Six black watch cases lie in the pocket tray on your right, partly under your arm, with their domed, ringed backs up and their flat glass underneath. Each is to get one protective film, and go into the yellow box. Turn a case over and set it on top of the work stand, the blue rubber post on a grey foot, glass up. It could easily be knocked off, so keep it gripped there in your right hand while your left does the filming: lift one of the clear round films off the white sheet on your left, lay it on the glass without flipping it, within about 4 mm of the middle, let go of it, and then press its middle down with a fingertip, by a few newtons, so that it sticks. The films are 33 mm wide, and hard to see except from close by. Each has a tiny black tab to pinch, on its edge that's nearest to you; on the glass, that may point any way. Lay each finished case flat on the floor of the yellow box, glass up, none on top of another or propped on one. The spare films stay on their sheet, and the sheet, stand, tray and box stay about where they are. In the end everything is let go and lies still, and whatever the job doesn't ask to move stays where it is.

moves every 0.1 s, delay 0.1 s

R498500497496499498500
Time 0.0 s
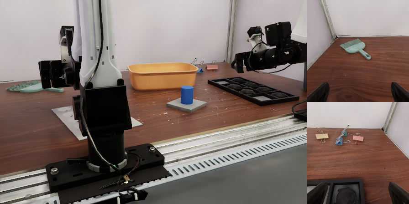C518 R589546507474531592596493529092 L442539439445519582584506554093

R495500493492498496500
R491498489486496494500
R488499487481495491500
R488507483476494488500
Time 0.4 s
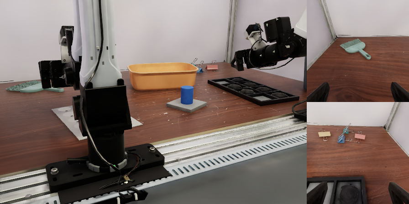C518 R587543505473536589595493531092 L442539439445519582584506554093

R490517478471494486500
R492524473468494484500
R494522471468494484500
R494517471470493485494
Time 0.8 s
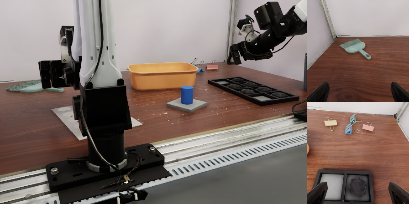C518 R582542502474557578592491538092 L442539439445519582584506554093

R494513470471493486494
R493512470471493486488
R492513469471493486488
R493511469471494487488
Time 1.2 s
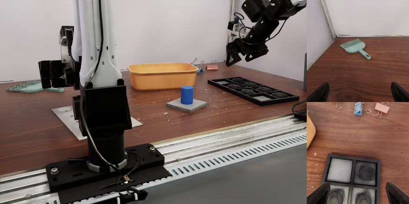C518 R579543497478577559588490547081 L442539439445519582584506554093

R494509468471494487488
R495507469471494487488
R494506468471494487488
R497512470473495488488
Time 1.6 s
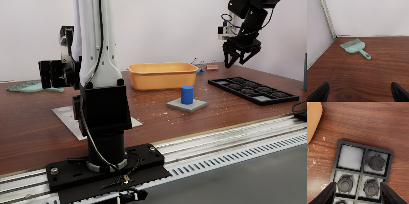C518 R575544492485592537583492555063 L442539439445519582584506554093

R500517472475495489488
R503518476478496490488
R503516481483497493492
R502510487488497495500
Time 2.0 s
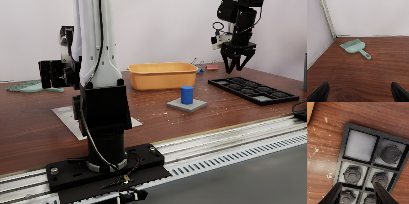C518 R574549487494599516581496559047 L442539439445519582584506554093

R502508490491497497500
R501507493492497497500
R500507494493497498500
R500507495493497498500
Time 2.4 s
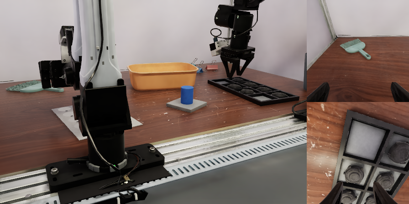C518 R574553485497600508579497561045 L442539439445519582584506554093

R500505495494498498500
R500502496495498499500
R500500496496499499500
R501498496497499500500
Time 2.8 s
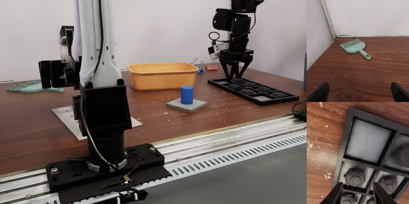C518 R574555485498600506579498562045 L442539439445519582584506554093

R501498496497499499500
R501499496497499499500
R501499497497499499500
R501500497
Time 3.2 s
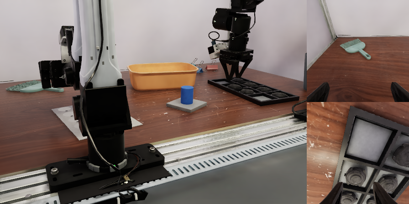C518 R573554484498600505578499562045 L442539439445519582584506554093

R501500497
hold
hold
hold
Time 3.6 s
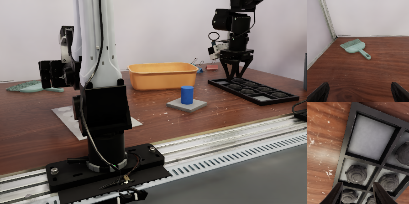C518 R574554483499600502578499563045 L442539439445519582584506554093

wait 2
R500504500
R500507499
R500510499
R500513497
R501513496
R501513495
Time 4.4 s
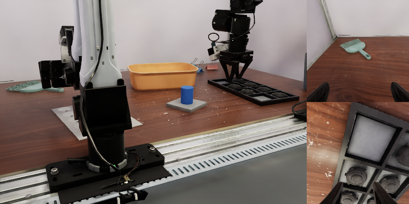C518 R574556484499600502578499563045 L442539439445519582584506554093

R500513496
R500511496
R500509497
R500507497
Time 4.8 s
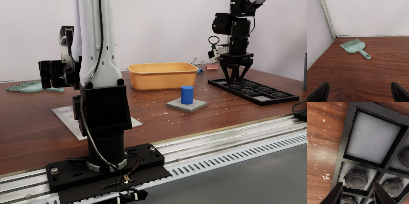C518 R574558483499600502578499563045 L442539439445519582584506554093

R500506497
R501506496
R501506496
R501505496
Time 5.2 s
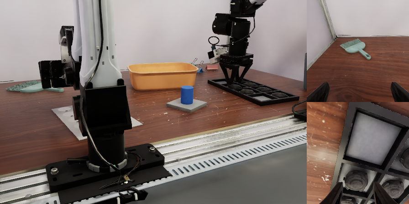C518 R574558483499600503578499563045 L442539439445519582584506554093

R500503498
hold
hold
hold
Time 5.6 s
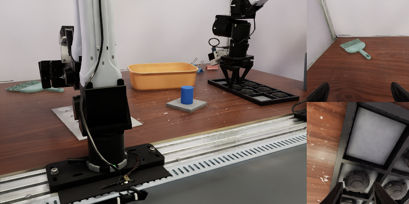C518 R574559483499600502578499563045 L442539439445519582584506554093

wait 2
R501503499
R501506498498500499500
R502508497497500498500
R502509498497500498500
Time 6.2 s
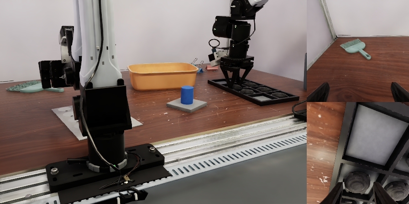C518 R574561482500600501578499563045 L442539439445519582584506554093

R502508498497500498500
R502507498498500498500
R502506498
R502506499
R502506499498500498494
R502506498498500498494
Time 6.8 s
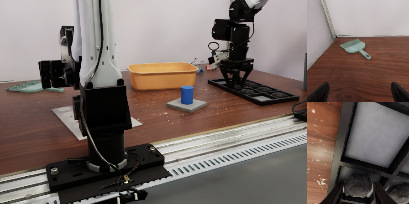C518 R575562482501600500578500563045 L442539439445519582584506554093

R502506499498500498488
R503506499498500498488
R503506499498500498488
R503506498498500498494
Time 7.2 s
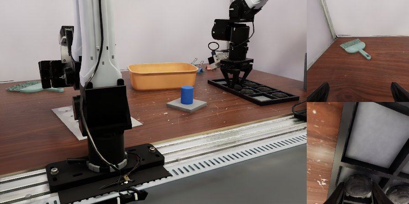C518 R574562482501600499578500562038 L442539439445519582584506554093

R503506498498500498494
R501500500500500499494 L506499501499503496500
R500495502502500501504 L513498502499506491500
R499489503504500502500 L523495504498509485500
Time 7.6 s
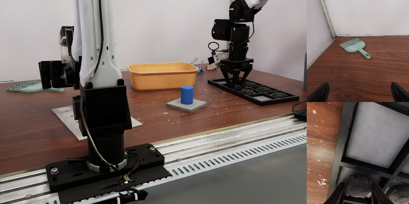C518 R574562482501600499578500562038 L442539439446520582584506554093

R498483505505500504500 L529495505497512480500
R495471506509499507500 L534500507494515476500
R492460508513499511500 L537507506491516474500
R486461503513494516500 L540513505489517472500
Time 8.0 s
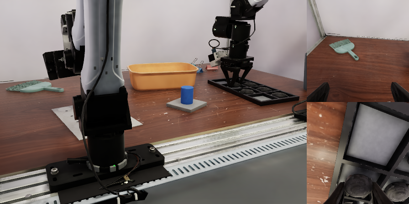C518 R574559482498600503578500562038 L449533441458524588589492545093

R481468497513490518500 L542513504489517472500
R476477492511486520500 L542510503490517472500
R473481491511483521500 L542504503492517472500
R470479493511482522500 L542500503493517472500
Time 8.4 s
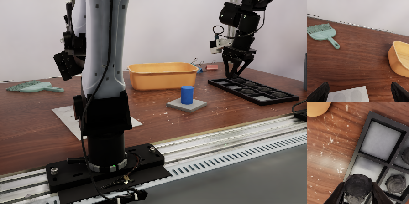C518 R570552480482598512573506568038 L459535443480539590591472532093

R468476495513482524500 L543496503494518473500
R467474495513481525500 L543494503495518473494
R467473495514481525500 L543492503495518473494
R466472495514481525500 L544492503495517473488
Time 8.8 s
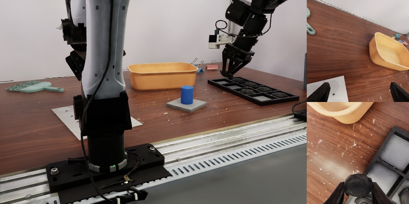C518 R564549475462591514560513579038 L470534444505545589585451520089

R465471494514481525500 L544492503495517473488
R465470494515481526500 L543491503495517473488
R466469493515481527500 L541489503496517473488
R466467493515481527500 L541487504496517473488
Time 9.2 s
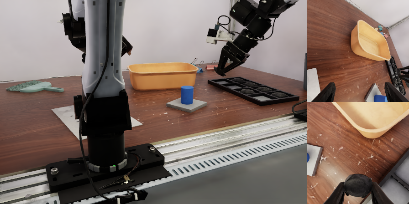C518 R557546471442581513544518588038 L481533446529545584572432511072

R465466493516481527500 L541485503497518474490
R465464493516481528500 L541483504498518474495
R466463492516481528500 L540480505499517474500
R467461492517481529500 L539479505500517474500
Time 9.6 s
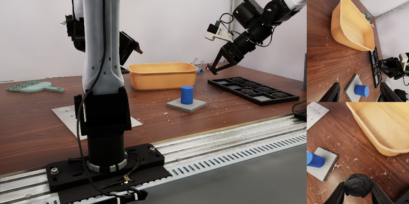C518 R550544467426567508526518595038 L492532447552539576554416507060

R467461491517480529500 L538477505500517474500
R468463490517480528500 L538476506500517474500
R469464489516481528500 L538474506501517474500
R470463488516481528500 L540475508501517475500
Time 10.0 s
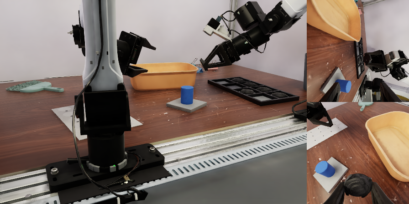C518 R542539463413549499507514599038 L504531448571527565531405505060

R471462488516482528500 L540476510502516476500
R478465492514486523500 L529478508503512482500
R479464491514486524500 L525477508504510484500
R481465491513486524500 L521476507505508486500
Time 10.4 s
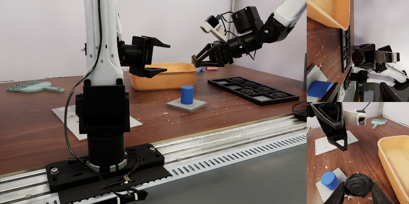C518 R535535460406532489490505599038 L515530450583512554510401507060

R484470492511488520500 L517480507505507489500
R486471491511489519500 L512485503504505493500
R488470492511491519500 L505485501505503496500
R488473492510491518500 L503487501505502498500
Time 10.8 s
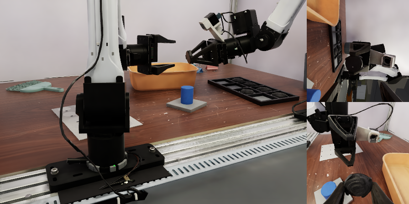C518 R530532457404519480479497598038 L519527452587503550500400505060

R490475494509492516500 L502492501503502499500
R492475496509494513500 L502495501
R492474497509495513500 L502496501
R491474498509495513500 L502498501
